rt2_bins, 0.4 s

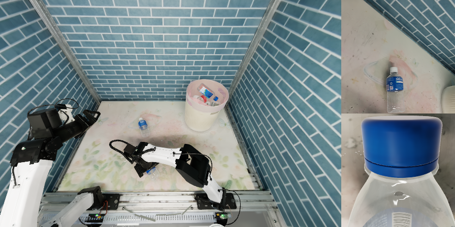R 161 61 27, 0 -1 -100, 60 -80 0, 86. L 298 306 326, 84 -15 -52, 25 -74 62, 94. Camera -55 -60 797, 64 -1 -77, -1 -100 1

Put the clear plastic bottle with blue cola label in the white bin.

0 128 128 129 128 128 128 26 128 128 128 128 128 128 2
